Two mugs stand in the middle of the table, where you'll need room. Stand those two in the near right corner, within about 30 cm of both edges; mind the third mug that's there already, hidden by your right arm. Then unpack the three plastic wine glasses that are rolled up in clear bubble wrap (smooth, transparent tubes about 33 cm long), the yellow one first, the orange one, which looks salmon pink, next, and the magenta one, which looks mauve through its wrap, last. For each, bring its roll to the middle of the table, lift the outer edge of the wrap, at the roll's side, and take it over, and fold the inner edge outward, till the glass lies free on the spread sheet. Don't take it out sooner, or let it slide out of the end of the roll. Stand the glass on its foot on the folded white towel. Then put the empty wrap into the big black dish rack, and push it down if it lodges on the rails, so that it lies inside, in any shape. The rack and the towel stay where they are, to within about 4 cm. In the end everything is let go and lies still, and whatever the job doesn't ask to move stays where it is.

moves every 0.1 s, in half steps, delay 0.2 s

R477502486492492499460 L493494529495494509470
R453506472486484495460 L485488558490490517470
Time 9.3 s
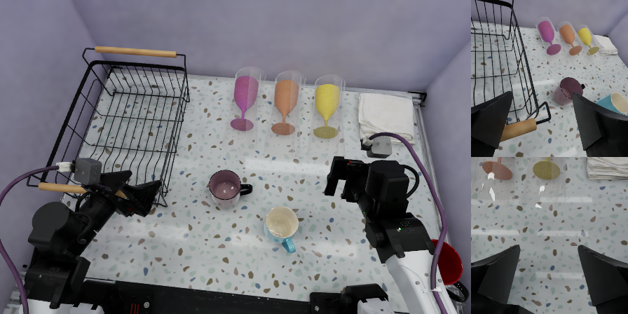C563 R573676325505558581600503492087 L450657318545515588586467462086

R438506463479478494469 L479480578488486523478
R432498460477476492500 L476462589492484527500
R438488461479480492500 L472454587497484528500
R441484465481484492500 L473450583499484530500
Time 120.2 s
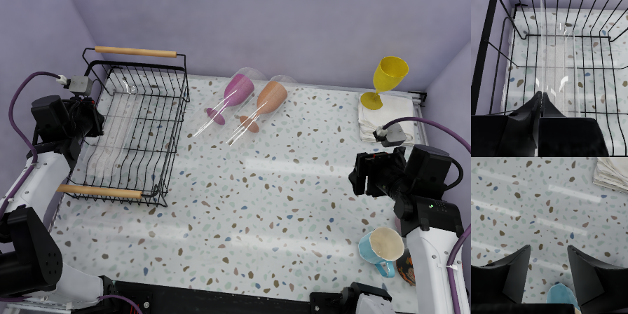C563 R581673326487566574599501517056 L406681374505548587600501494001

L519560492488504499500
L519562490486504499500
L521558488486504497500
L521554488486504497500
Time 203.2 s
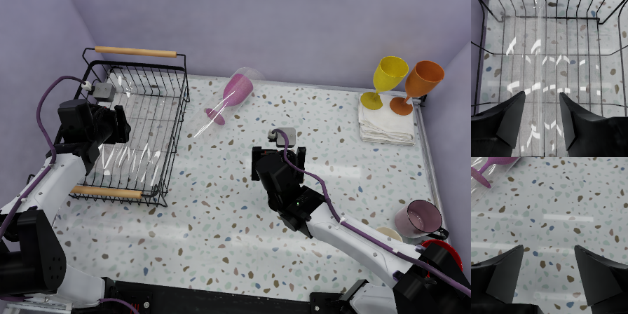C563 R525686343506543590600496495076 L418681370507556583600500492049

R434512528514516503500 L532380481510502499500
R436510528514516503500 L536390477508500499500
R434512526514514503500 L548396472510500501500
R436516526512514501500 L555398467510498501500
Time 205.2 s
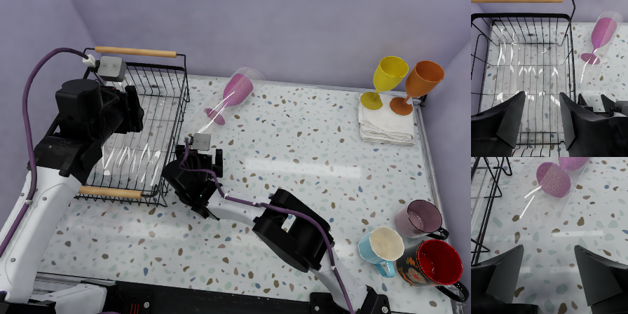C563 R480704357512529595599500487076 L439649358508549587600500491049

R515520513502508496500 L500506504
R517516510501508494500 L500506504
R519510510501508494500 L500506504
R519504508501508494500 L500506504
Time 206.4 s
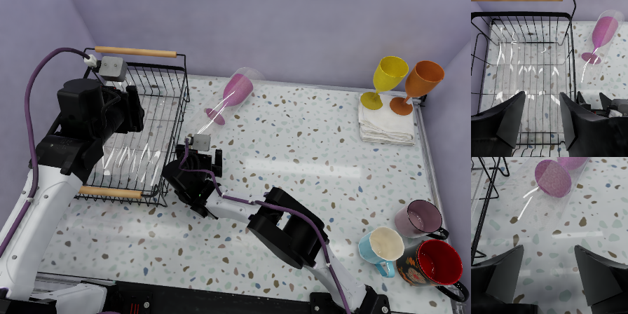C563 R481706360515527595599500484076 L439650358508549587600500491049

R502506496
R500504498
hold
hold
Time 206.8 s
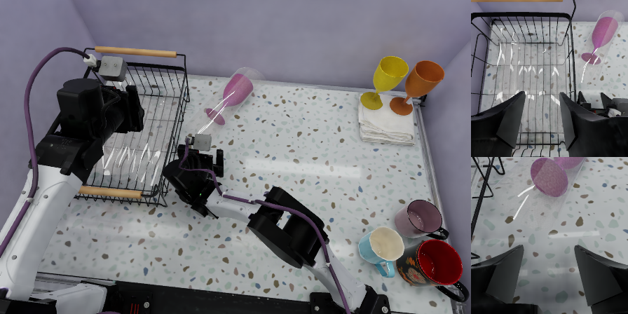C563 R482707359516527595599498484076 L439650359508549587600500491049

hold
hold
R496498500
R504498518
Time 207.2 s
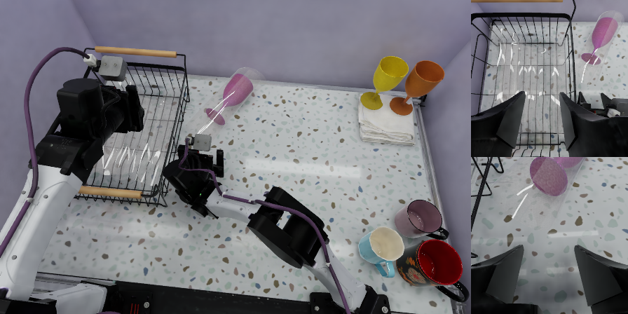C563 R482707359516528595599497484076 L439650359508549587600500491049

R509498533
R512500543
R512502541
R503502534
R492500527502494502500
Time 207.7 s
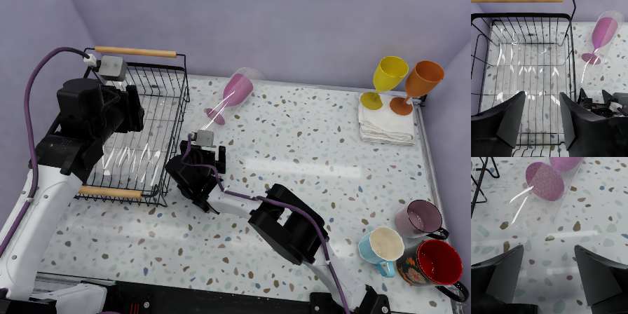C563 R485707364519528594598497481076 L439649359508549587600500491049

R486498523502494504500
R488498523502494504500
R492496525502494504500
R494496525502494504500
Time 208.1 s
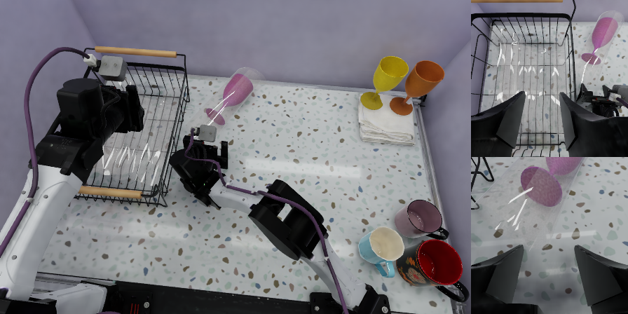C563 R485708367519528594598497481076 L439649359508549587600500491049

R492496525502494504500
R490496517502494504500
R487494511500494504500
R489494507500494504500
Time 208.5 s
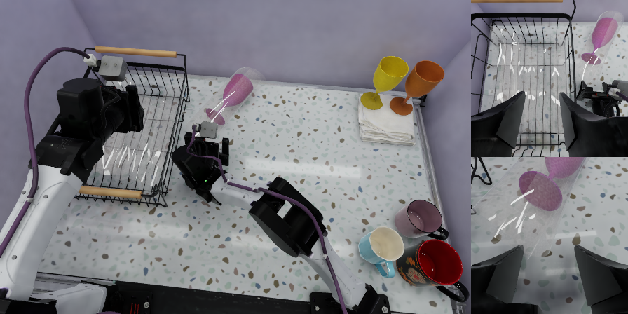C563 R486709370519528594598497481076 L439649359508549587600500491049

R488494505500494504500
R490496505500494502500
R492498505500494502500
R492498505
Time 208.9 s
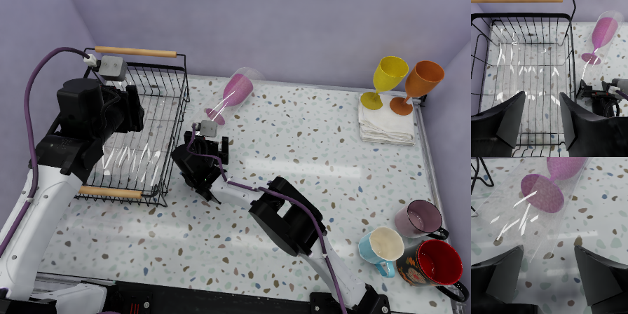C563 R486708370519528594598498481076 L439649359508549587600500491049

R494496505
R496496502
hold
hold
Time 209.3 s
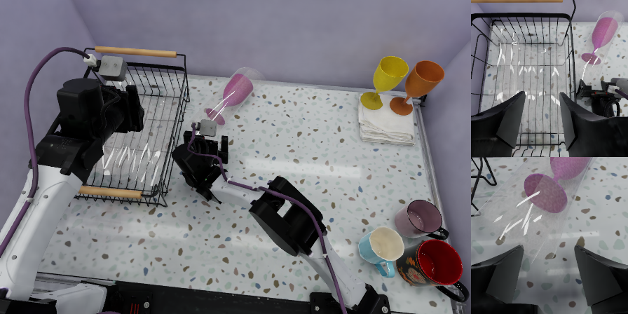C563 R485708371516528595599498483076 L439649359508549587600500491049

hold
hold
hold
hold
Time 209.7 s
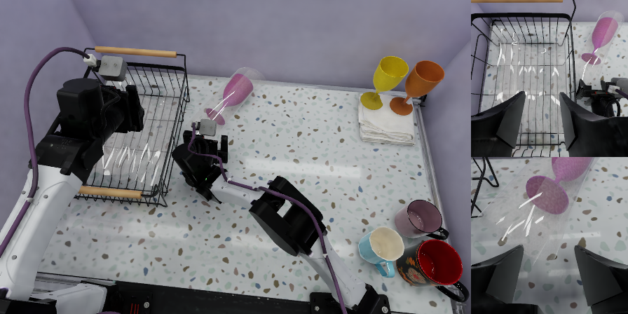C563 R484708371516528595599499484076 L439649359508549587600500491049

R502502498500500498460
R502502498500500498460
R502502498500500498460
R502502498500500500462
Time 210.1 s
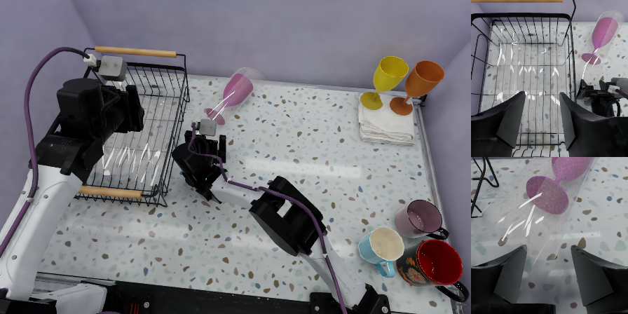C563 R484708371516527595599498484036 L439649359508549587600500491049

R502502498500502500466
R502502498500500500479
R500502498500500500479
R500502498500500500480
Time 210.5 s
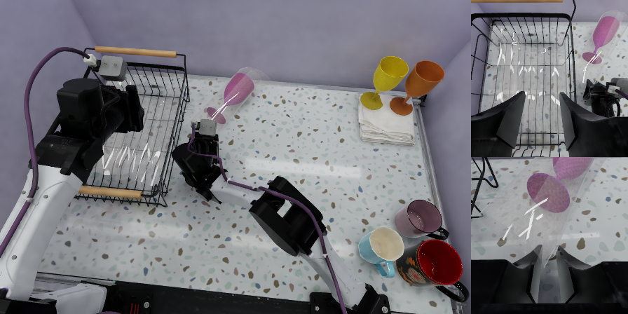C563 R485708371517527595599498483022 L439649359508549587600500491049

hold
hold
hold
hold
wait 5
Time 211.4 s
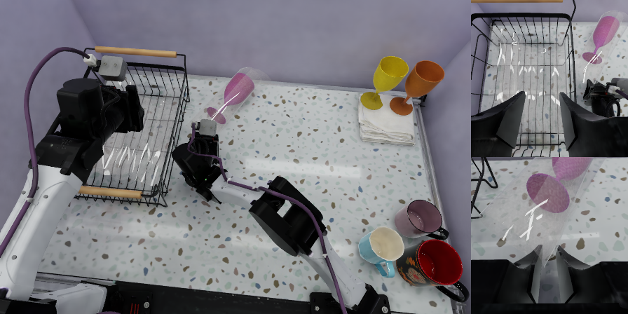C563 R485708371517527595599498483021 L439649359508549587600500491049

R519496488498504500490
R540488478498510500490
R559480468498516500490
R571474463498520498490
R577468461498522498483
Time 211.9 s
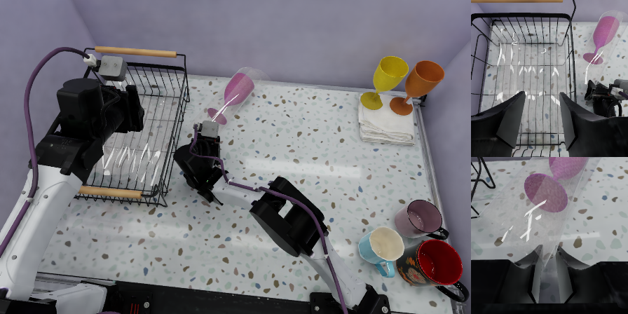C563 R489707368520527594598499480018 L439649359508549587600500491049

R580464457498524498484
R579462443500518498485
R576464431500512500486
R563468440502508500486
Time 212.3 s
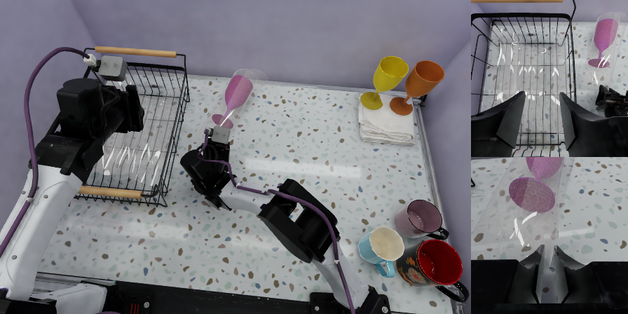C563 R497706363525528593597498474015 L439649359508549587600500491049

R550468437504502502490
R540470432504498504490
R537470422504496504490
R533468417505494506490
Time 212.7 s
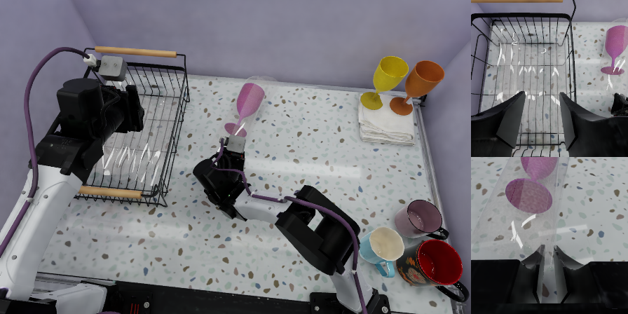C563 R508705353527530592596495473014 L439649359508549587600500491049

R531468419507492507490
R531470419507492507490
R533470421507492507490
R529468421507492507490
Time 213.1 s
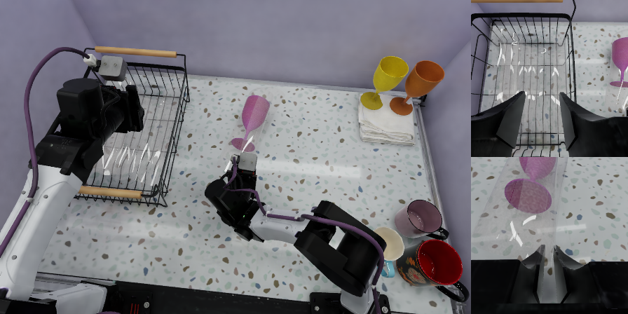C563 R515704339522531593598494479014 L439649359508549587600500491049

R529470421507492509490
R531472421507492509490
R535474420507494507490
R539476422507496505490
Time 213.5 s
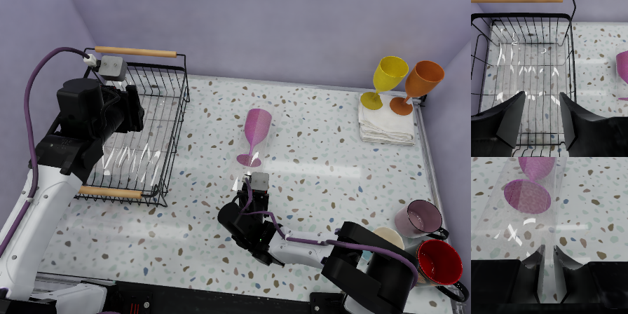C563 R519703326514531594599495486014 L439649359508549587600500491049

R543478420506498503490
R551482419506498501490
R550486431
R552488437506502495490
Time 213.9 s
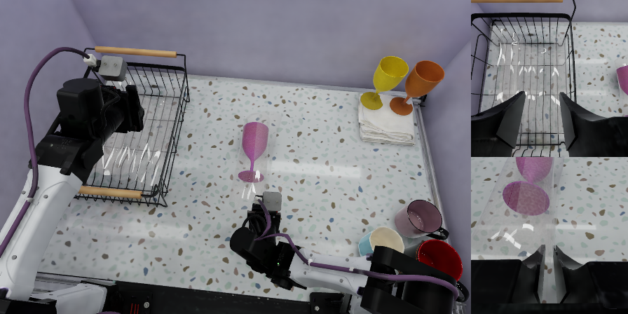C563 R523701313505531595600500495013 L439649359508549587600500491049

R553490441505504493490
R557492441505504491490
R557492443505504491490
R560498448505504491490
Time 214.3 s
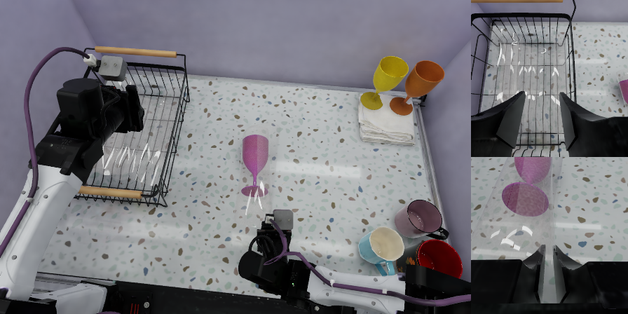C563 R527700301499532595600503500013 L439649359508549587600500491049

R560504452507504489490
R556514459507504489490
R553520465507504487490
R548520476505504488490
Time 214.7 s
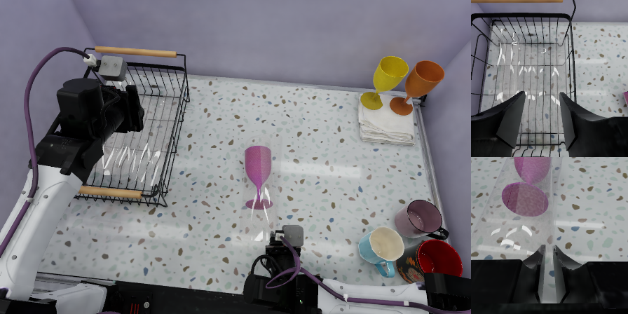C563 R530701294498532595600504501013 L439649359508549587600500491049

R541522486503504488490
R532522493501504490490
R528526495501502488490
R524528496499500486490
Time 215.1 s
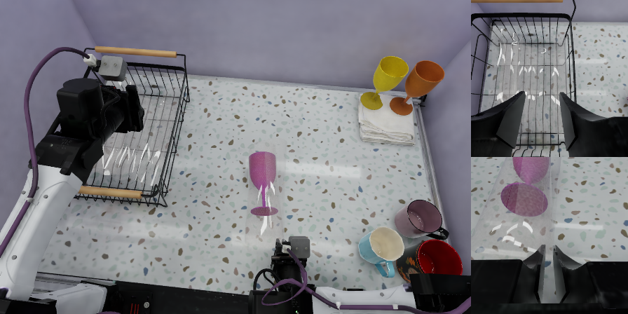C563 R533703292499529596600505499013 L439649359508549587600500491049

R522528494497500486490
R516530495495500490490
R514528495495498490490
R515526493493498491490
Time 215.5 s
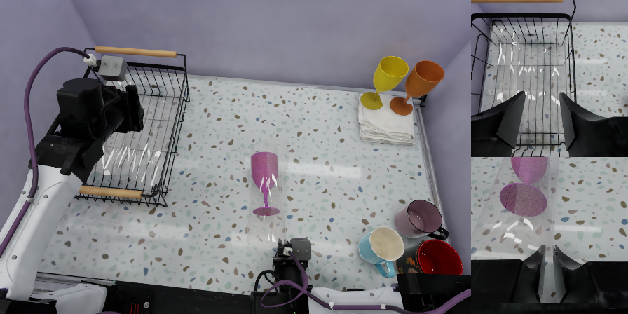C563 R534705292501526597600503499012 L439649359508549587600500491049

R513520493493498491490
R511518491491498489490
R513518491491498487490
R511518491491498487490
